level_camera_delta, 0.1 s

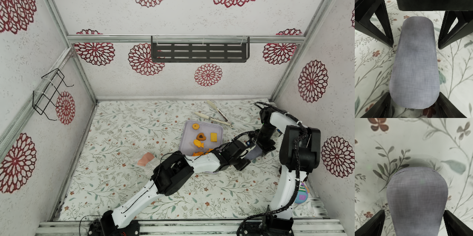R 423 850 518, 2 100 -6, 41 -6 -91, 82. L 341 864 474, 70 59 40, 49 0 -87, 63. Camera 877, 0 76 65, 100 0 0

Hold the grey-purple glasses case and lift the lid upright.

R499505505498498500499 L499505499499500501475
